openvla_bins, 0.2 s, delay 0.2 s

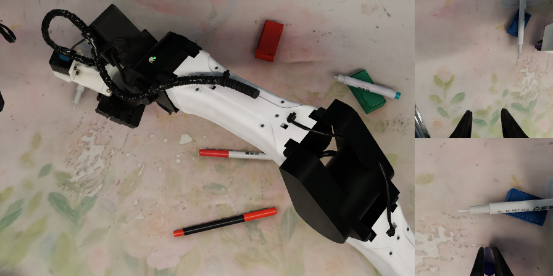R -154 -60 895, -47 14 87, 29 -91 30, 12. L -304 -50 774, 10 9 99, 97 23 -12, 33. Camera 855, -3 -33 -94

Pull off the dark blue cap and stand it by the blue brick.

129 130 133 128 128 128 0 128 128 128 128 128 128 97
